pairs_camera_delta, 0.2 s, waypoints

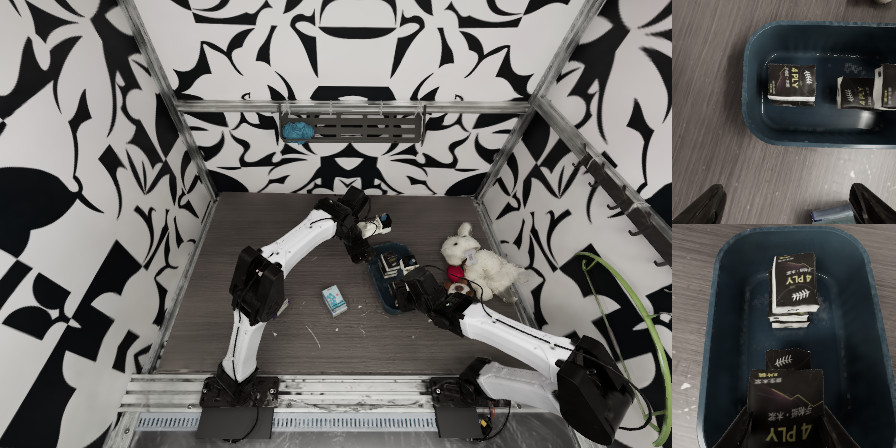R 208 200 867, -17 -1 99, 97 -17 16, 37. L 88 74 878, 45 44 78, 29 75 -60, 80. Camera 897, 1 -62 -78

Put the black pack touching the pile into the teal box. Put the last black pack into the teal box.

R: position x=-11 y=-15 z=+27 rotation rx=+5.4 ry=-0.5 rz=+1.8 grip=-6 | L: position x=-74 y=+2 z=-37 rotation rx=-1.0 ry=-3.1 rz=+5.0 grip=+1
